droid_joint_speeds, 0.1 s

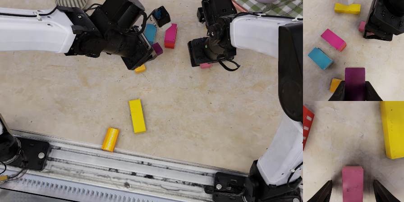R joints 25 107 61 -25 0 2, 357 -148 16, 31 13 -94, 37 -93 -1, 64. L joints -44 96 56 -11 4 5, 296 2 94, 41 -49 -77, -78 -62 -2, 28. Camera -111 -66 717, 40 6 -92, 17 -99 1

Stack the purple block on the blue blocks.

[0.00, 0.00, 0.00, 0.00, 0.00, 0.00, 0.28, 0.01, 0.25, 0.36, -0.20, -0.35, -0.60, 0.81]
